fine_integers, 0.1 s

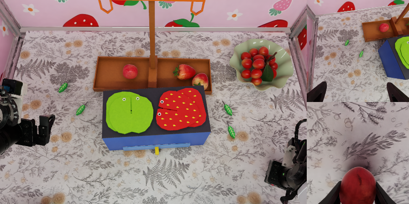R 144 -381 34, 20 -8 -98, -37 -93 0, 49. L 253 305 263, 70 -11 -71, -17 -99 -1, 96. Camera 5 -6 867, 43 1 -90, 0 -100 -1
14432,-38120,3445,30262,-5771,3294,4947,25297,30499,26308,28406,-2476,11742,9580

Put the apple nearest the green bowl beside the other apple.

14294,-37622,7999,30272,-5666,3431,4456,25288,30491,26316,28399,-2476,11753,9580
